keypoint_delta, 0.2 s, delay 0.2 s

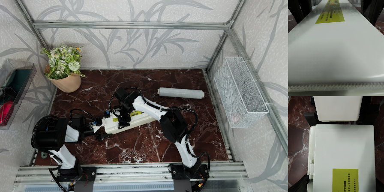R -130 902 403, -47 86 -19, -33 2 94, 85. L -190 958 384, 89 33 32, 33 3 -94, 84. Camera 991, 2 84 54, 100 -3 0

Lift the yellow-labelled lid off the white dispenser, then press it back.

R573442519485502540510498463 L497505492486503538511510461
